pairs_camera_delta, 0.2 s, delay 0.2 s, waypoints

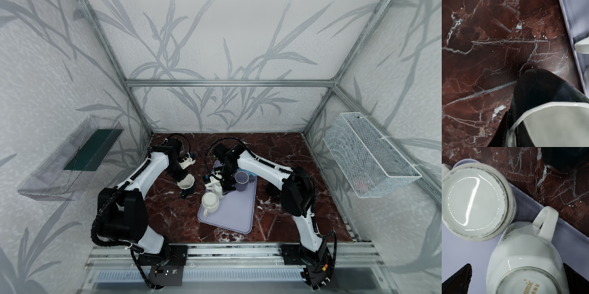R 1 194 753, -30 72 63, -36 -70 62, 94. L -201 156 761, 7 54 84, 77 51 -39, 6. Camera 799, 0 -64 -77

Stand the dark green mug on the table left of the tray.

R: position x=-9 y=+8 z=+15 rotation rx=+1.1 ry=-0.4 rz=+1.0 grip=-4 | L: position x=+0 y=+11 z=+11 rotation rx=-0.9 ry=-0.6 rz=+0.0 grip=+22
